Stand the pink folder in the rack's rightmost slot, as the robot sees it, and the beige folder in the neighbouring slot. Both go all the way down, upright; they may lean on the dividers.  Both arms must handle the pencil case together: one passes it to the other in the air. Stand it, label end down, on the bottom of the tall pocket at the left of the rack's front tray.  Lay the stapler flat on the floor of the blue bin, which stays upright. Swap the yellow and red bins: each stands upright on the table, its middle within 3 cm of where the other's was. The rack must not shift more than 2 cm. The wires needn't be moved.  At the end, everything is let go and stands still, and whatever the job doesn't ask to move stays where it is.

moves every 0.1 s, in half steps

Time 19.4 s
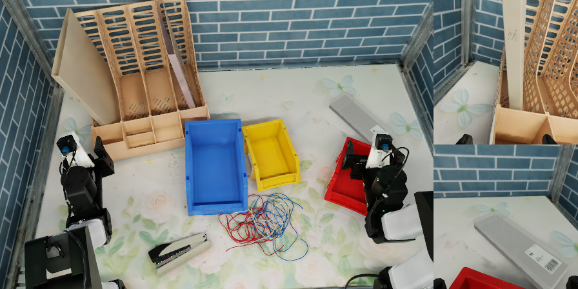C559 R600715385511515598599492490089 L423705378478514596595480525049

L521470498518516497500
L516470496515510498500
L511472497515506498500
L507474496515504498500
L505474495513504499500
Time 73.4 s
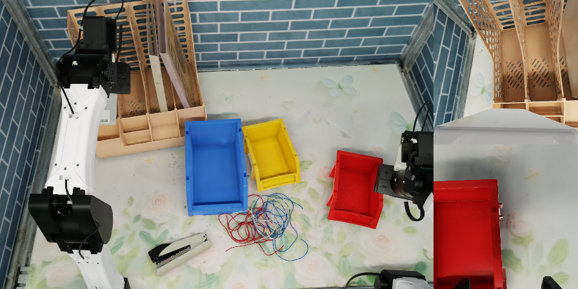C559 R607713355513589544597497477051 L436671398470575559595525516069

R495500486491496510500 L490498499
R492496490496494505500 L490498499
R496494493 L492498498
R500492494 L495498496
R501492496 L497500495
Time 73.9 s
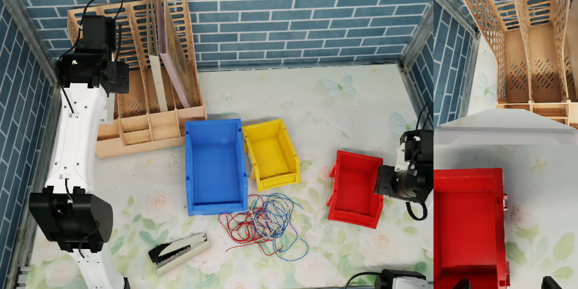C559 R606714353509591541598500479051 L435671399468575559595527517069

R501490496
R502490499
R502492501
R502496501
hold
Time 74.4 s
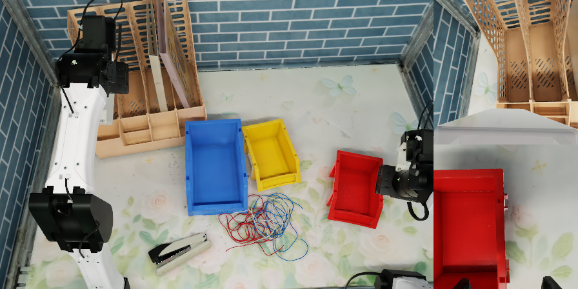C559 R606712353509591541598500479051 L435671398468575558595527517069

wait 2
L503506497
L504512493502498499490
L508526488504496499490
L511530482511496499490
L518518488517496498490
L519506499521496500490
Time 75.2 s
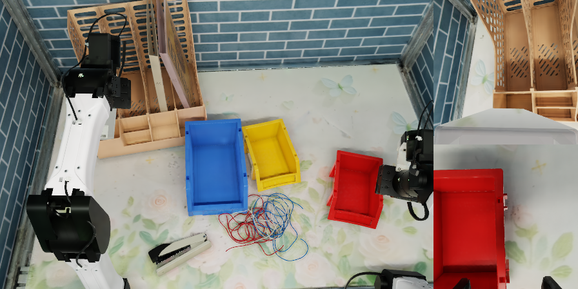C559 R606712353509591541598500479051 L435681395467577554594529517069

L525504509519496499490
L523512513515498498490
L516516509514498495490
L507524504512498493490
L492512500514498487490
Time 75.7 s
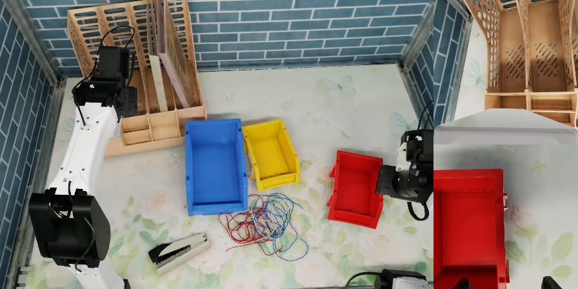C559 R606712353509591541598500479051 L436688395466576556594529518069

L482498499518498478490
L473502499516500471490
L470504496517502469490
L471508494514502471490
L472514495514502473490
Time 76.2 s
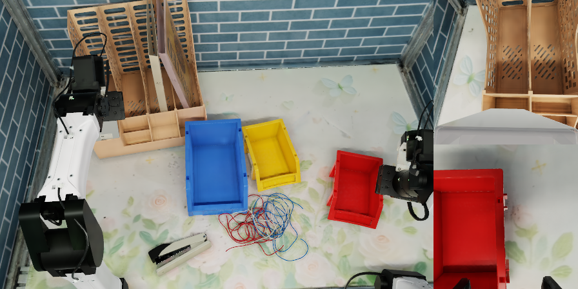C559 R606712353509591541598500479051 L429692394477577559597512522069

L478522496512502478490
L484532498511504482490
L490532499511504489490
L496526501512504493490
L500508506513504497490
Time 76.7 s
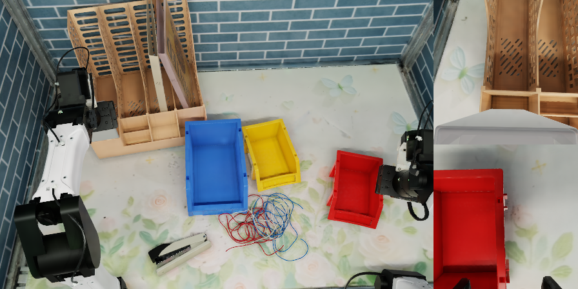C559 R606712353509591541598500479051 L425700393484578561597502523069

L503508505509504498490
L505508504505504497490
L506508502
L506508500
L506508500
L507508498
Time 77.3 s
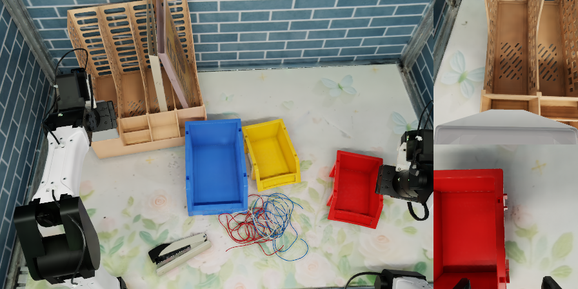C559 R606712353509591541598500479051 L425700393484576563597501523069

L507508498
L507508498
L507508498
L507508498
L505508497
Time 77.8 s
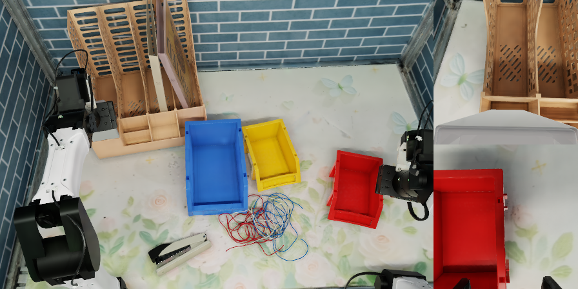C559 R606712353509591542598500479051 L425700394485575564598501522069

L505506497
L505506497
L505506497
L505506497499500498521
L505506497499500498521
L505506497498500499519
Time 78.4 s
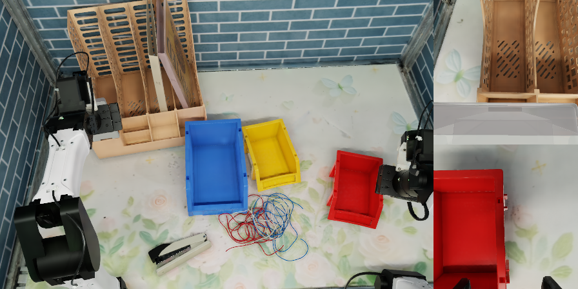C559 R606712353509590542598500479051 L426702393486576563598500521088

L499494502
L496488505
L495488505
L496470491
L500454479
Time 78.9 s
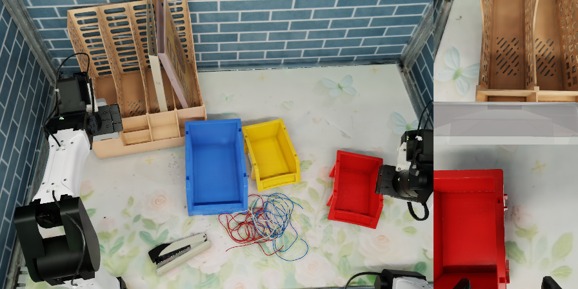C559 R606712353509590542598500479051 L426703392487577562598500521088

L510422447501502502500
L519388422505506504500
L543410398501524504500
L561456382494542507500
L582524369483560510500
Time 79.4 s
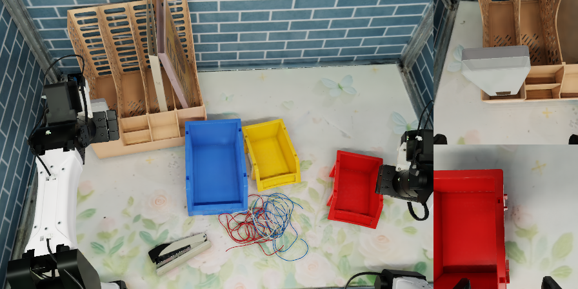C559 R606712353509590542598500479051 L431688376491575565599502511088

L596574362473574509500
L604588365472582511495
L605578367476584510495
L607570368481586509495
L605568367481586509500
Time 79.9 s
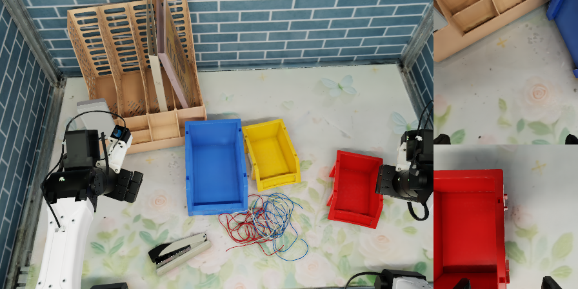C559 R606712353509590542598500479051 L450704350514585551593506464083

L601570366479586509500
L598572363479584509500
L594574362479582509500
L590572361477578508500
L569558386481562507500
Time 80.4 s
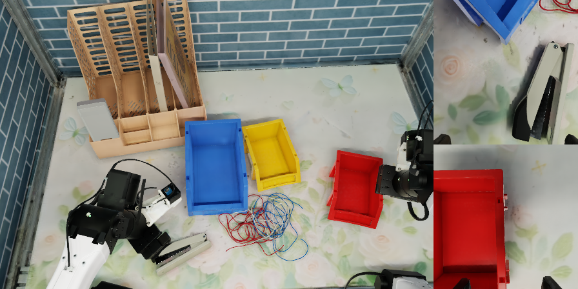C559 R606712353509590542598500479051 L470717324530591527560504420082

L547544413484546506500
L520526451491522504500
L505514474493510502500
L499508487
L497506489
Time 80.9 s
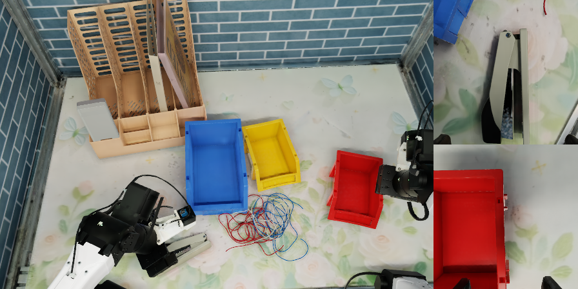C559 R606712353509590542598500479051 L474721317532593519548501412082

L497506489
L497506489
L498506491
L498504491
L499502496
hold
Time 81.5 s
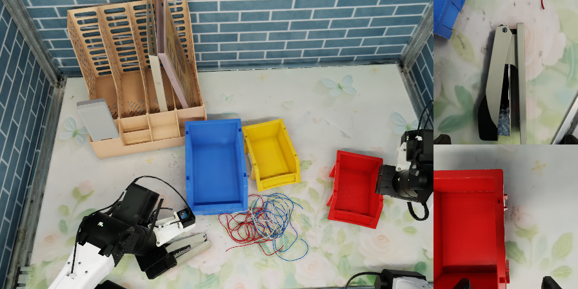C559 R606712353509590542598500479051 L474721316531593517548500412082

hold
hold
L506512502
L509526505500504500500
L517554513501508498500
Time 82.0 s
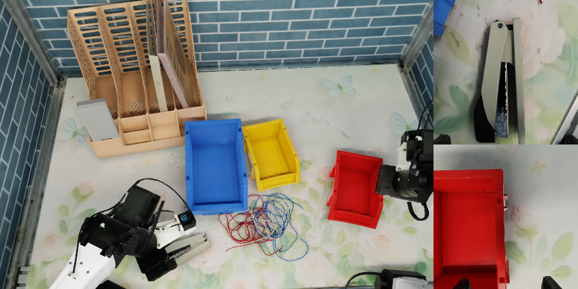C559 R606712353509590542598500479051 L474724315531594516546500411082

L524572525503510497500
L529576531505510497500
L534568534509510496500
L535546539514506494500
L531532538515502492500
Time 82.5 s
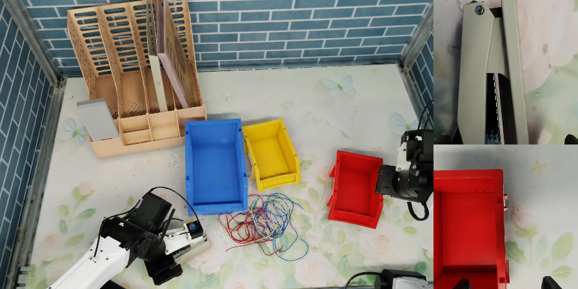C559 R606712353509590542598500479051 L476738315530595510541497409082

L500500500500500500500
L500500500500500500500
L497486497
L501488502
L503490505
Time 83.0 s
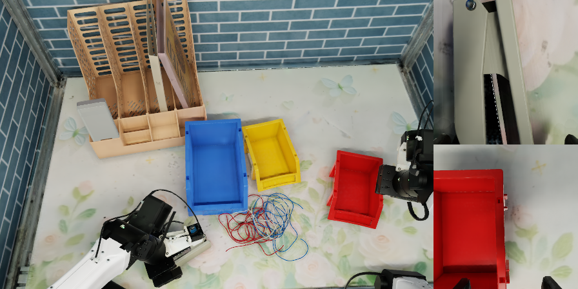C559 R606712353509590542598500479051 L475740314529595509540496408082

L503490505
L502488509
L500488515
L504490522
L509492529505498497500
L517496529508496494500
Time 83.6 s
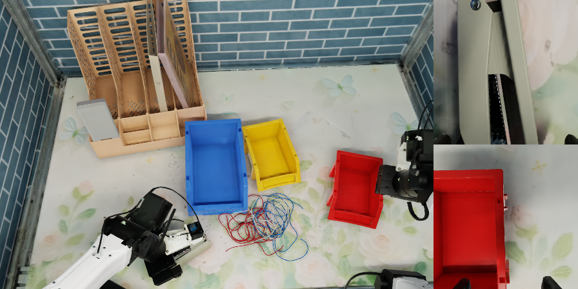C559 R606712353509590542598500479051 L475739315529596508540495408082

L526496534513494491500
L529500531515494492500
L528508526513492491500
L520512518508492494500
L510512515505492497500
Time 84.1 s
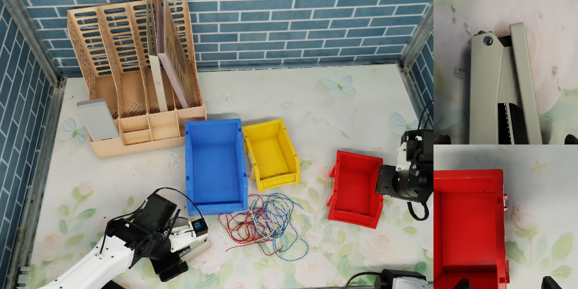C559 R606712353509590542598500479051 L479740318533593514541499409082

L506506514504494499500
L505506512504494499500
L502506509504494501500
L500506508
L498506508502496501460
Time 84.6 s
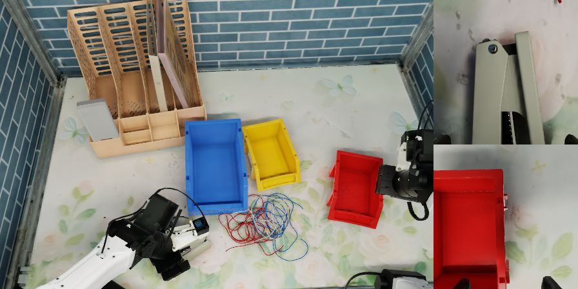C559 R606712353509590542598500479051 L480740319533593515542500409073

L498504506502496501460
L499504504502498501460
L497502503501498502460
L497502503501498502460
L499502504502500501460
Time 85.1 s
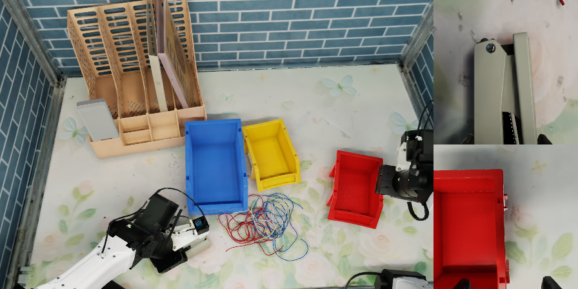C559 R606712353509590542598500479051 L480740319534593516543500410043

L499502504502500501460
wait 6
L499492502
L499484502
L498460501
L498434501
L499398502
L507370504
L508358500
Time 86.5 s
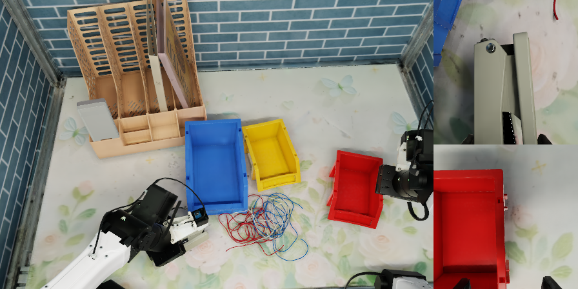C559 R606712353509590542598500479051 L480728321531593518544503410043

L505358491
L505374495495494496490
L509388505492484498490
L521422537492464498490
L531448567493446496490
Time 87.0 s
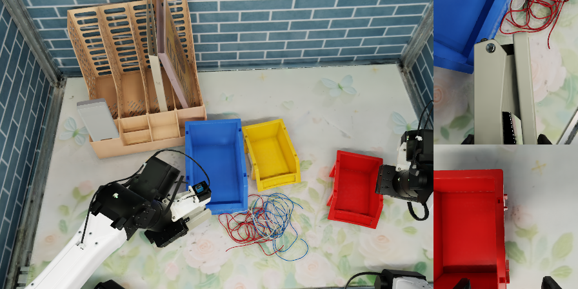C559 R606712353509590542598500479051 L482709326528594520553503415043

L541464592497432495490
L548464613502422492490
L554454627509418490490
L557450634514414487490
L555450633515414490490
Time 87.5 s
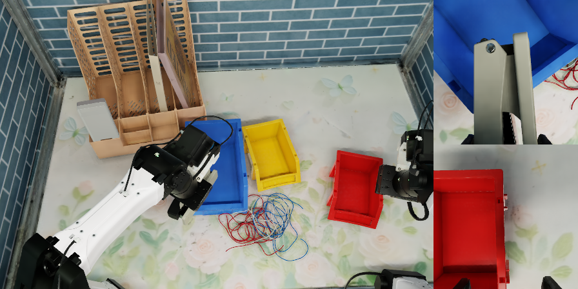C559 R606712353509590542598500479051 L491709347513595526585503448043

L551452630513414489490
L549454625513416491490
L544454620510416492490
L529460589508430494490
L517464561507444498490
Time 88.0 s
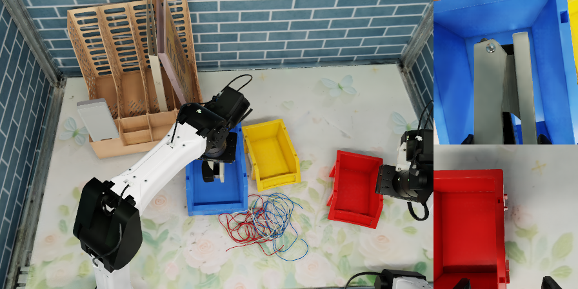C559 R606712353509590542598500479051 L502706371501594535600502493043

L498468522504466499490
L493470504502480501490
L492470498502490501490
L494470498504494499490
L497468503
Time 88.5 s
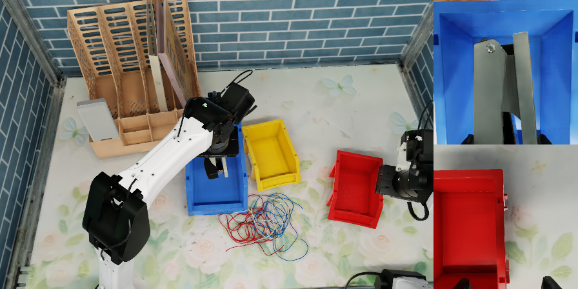C559 R606712353509590542598500479051 L501706373496594534600502505043

L499470504
L499472504
L499478502
L499488498
L499492496
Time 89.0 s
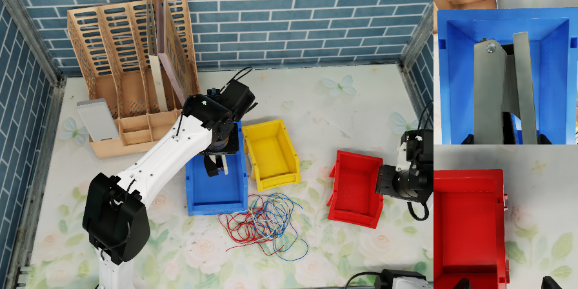C559 R606712353509590542598500479051 L501704373496593536600502506043

L501492498
L500492500
L500492500
L500492500
L500492500
L500492500
L499494502
hold
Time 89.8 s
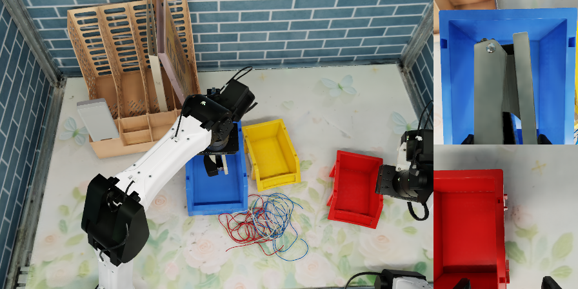C559 R606712353509590542598500479051 L501703373496593536600502505043

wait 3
L501510502
L501522504
L502548507498500501490
L500574506
L498594506
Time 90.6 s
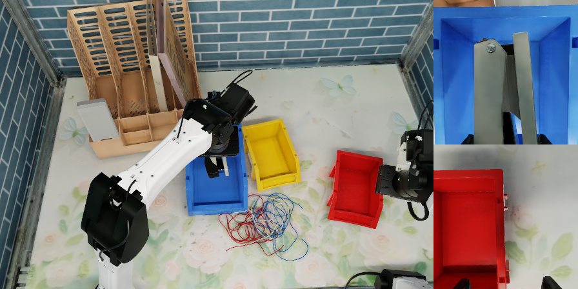C559 R606712353509590542598500479051 L501708373496593536600502505043

L502604509
L504608509
L507610512
L505612512
L506612510
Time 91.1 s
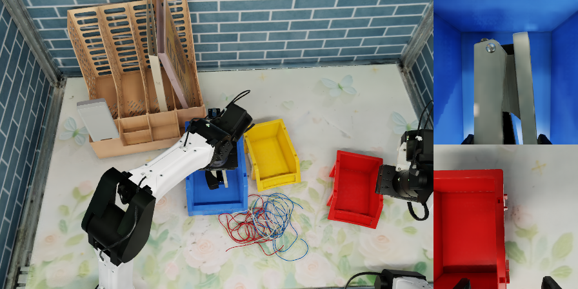C559 R606712353509590542598500479051 L501723373497593537600501506043

L505606505
L501596502
L500582500
L499572498
L497562495495500503490
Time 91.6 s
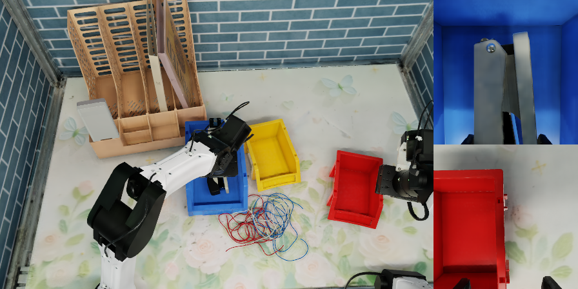C559 R606712353509590542598500479051 L502733374498592538600500506043

L496558493493500504490
L494552490492500506490
L492550490492500506490
L491548489490500506490
L489548489490500508490
